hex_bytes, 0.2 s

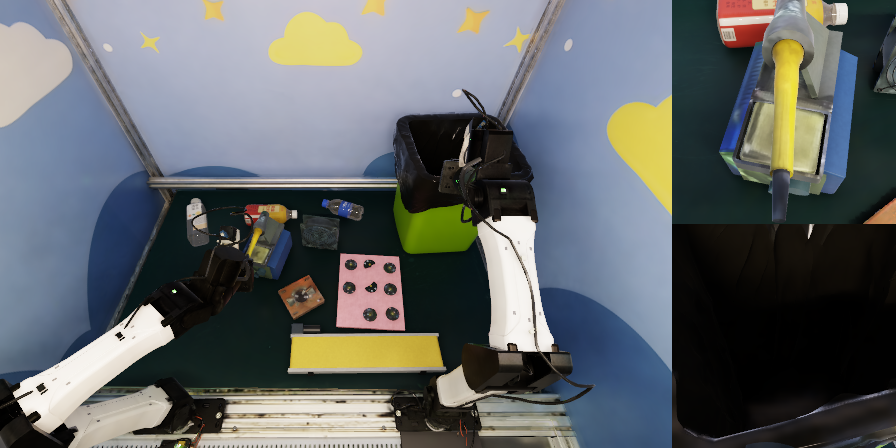R 283 463 535, 17 52 84, 98 -3 -18, 25. L -229 662 417, 2 59 81, 100 1 -4, 46. Camera 879, 1 77 64, 100 -1 0

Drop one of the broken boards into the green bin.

8728029507F7803808D8E8008008008008008008A3
